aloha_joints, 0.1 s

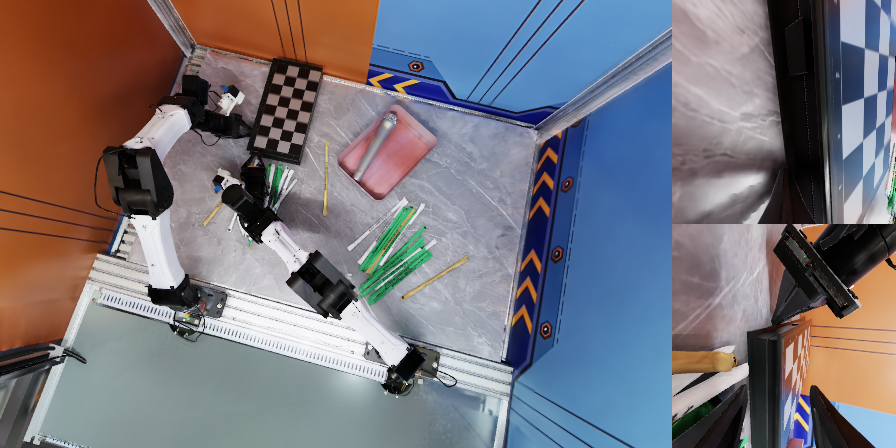R joints 61 157 118 16 42 -70, 424 230 48, 92 28 -29, 29 2 96, 53. L joints 11 142 109 -45 42 5, 521 292 14, 28 -63 -73, -8 -77 63, 0. Camera 164 -76 900, 16 4 -99, 25 -97 0
[0.196, 2.483, 1.909, -0.790, 0.738, 0.091, 0.00, 1.073, 2.737, 2.053, 0.271, 0.726, -1.216, 0.56]

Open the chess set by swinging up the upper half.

[0.198, 2.450, 1.898, -0.766, 0.740, 0.058, 0.00, 1.073, 2.737, 2.053, 0.271, 0.726, -1.216, 0.58]
